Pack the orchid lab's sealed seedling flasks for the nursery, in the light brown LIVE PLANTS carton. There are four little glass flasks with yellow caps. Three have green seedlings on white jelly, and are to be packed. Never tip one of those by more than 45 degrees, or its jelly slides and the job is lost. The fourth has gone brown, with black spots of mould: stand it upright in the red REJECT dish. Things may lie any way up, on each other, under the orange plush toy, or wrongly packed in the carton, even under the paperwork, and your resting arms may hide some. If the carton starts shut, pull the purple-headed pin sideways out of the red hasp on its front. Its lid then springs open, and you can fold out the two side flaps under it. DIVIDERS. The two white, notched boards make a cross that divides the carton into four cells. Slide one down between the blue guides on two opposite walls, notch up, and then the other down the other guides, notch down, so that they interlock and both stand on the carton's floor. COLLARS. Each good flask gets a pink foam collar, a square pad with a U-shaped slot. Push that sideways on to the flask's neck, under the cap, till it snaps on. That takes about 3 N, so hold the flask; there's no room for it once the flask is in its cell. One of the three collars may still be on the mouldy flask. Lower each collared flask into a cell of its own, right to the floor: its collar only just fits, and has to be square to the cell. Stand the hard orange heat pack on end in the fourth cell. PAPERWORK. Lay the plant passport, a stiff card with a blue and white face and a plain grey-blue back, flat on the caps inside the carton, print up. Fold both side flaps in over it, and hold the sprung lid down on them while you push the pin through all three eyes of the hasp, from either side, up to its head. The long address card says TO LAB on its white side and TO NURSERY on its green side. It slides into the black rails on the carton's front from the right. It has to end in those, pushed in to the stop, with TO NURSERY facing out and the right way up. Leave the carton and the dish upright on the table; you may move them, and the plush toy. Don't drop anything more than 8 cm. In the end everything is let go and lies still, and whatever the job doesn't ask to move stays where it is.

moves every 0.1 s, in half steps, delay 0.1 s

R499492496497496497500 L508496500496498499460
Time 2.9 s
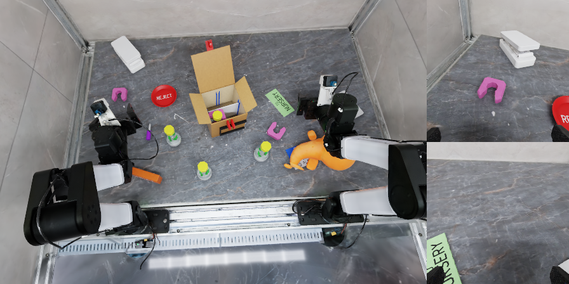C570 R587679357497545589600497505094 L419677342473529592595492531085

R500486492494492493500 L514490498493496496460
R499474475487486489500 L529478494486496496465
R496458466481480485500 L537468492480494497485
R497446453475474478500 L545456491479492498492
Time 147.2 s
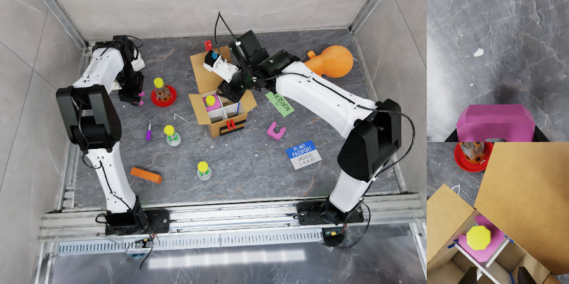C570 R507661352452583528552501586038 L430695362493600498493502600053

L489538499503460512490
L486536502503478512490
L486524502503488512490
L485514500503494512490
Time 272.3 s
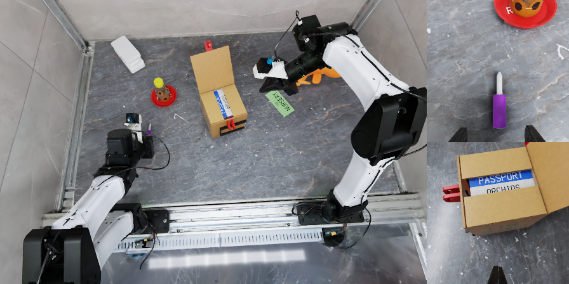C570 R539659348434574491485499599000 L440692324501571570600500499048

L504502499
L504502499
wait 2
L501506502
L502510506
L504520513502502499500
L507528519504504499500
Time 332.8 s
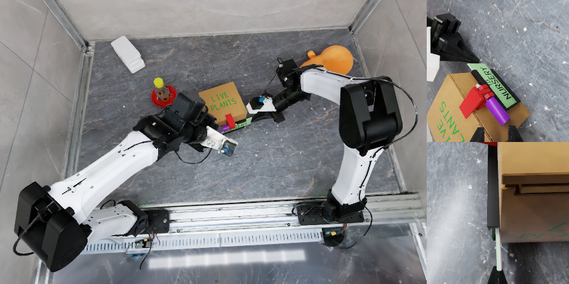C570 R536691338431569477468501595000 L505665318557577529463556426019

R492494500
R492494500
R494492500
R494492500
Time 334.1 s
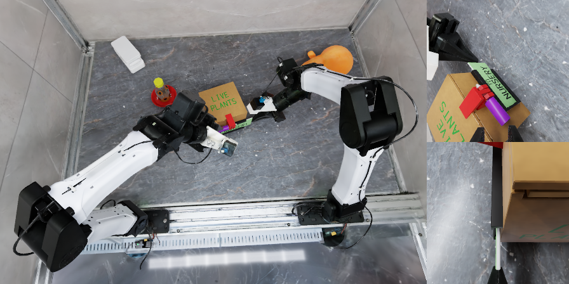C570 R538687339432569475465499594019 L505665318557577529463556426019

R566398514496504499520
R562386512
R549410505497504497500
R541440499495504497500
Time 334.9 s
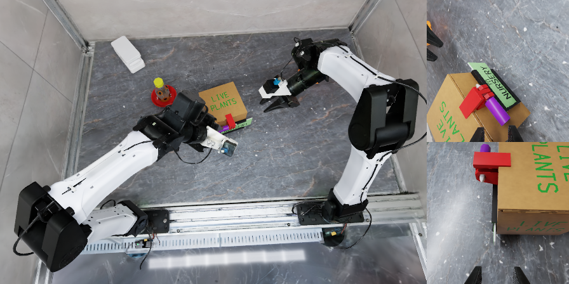C570 R543671341431568476465498593029 L505665318557577529463556426019

R533494507497506497500
R533494507497506497500
R529494506497504497500
R518498503
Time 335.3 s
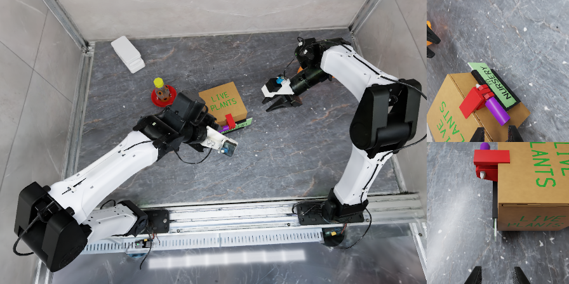C570 R546670342430568477467499594029 L505665318557577529463556426019

R508502498
R503506497
R504508499
R502508499
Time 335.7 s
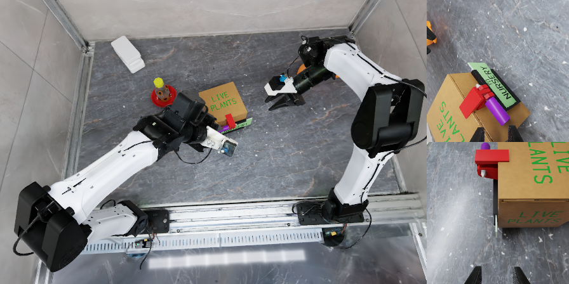C570 R546669342431568476467499594029 L505665318557577529463556426019

R501506502
R501506502
R501504502
R499504502
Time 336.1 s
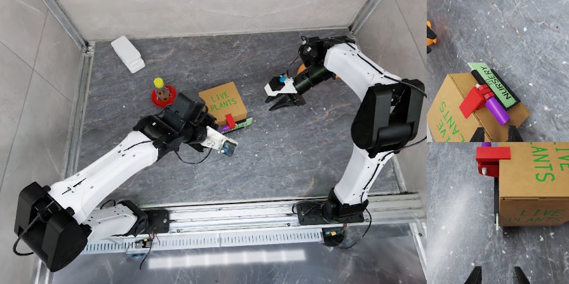C570 R547670342431569476467499594029 L505665318557577529463556426019

R499504502
R499504502
R498504501
R500504500
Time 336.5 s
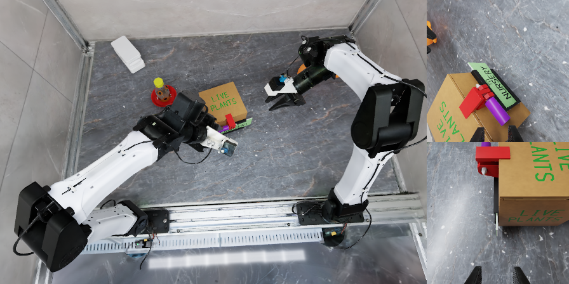C570 R547670342431569476467499594029 L505665318557577529463556426019

hold
hold
hold
hold
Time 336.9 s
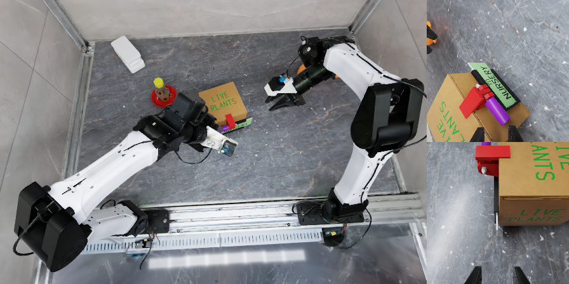C570 R547670342432569476467500594029 L505665318557577529463556426019

hold
hold
hold
hold
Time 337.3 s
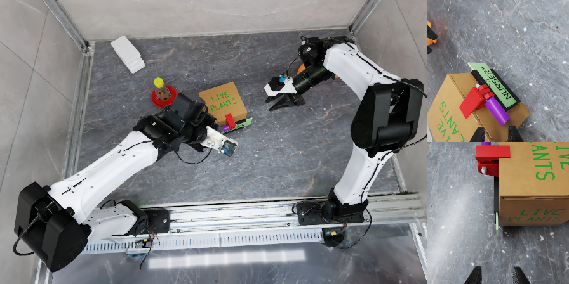C570 R547670342432569476467500594029 L505665318557577529463556426019

done
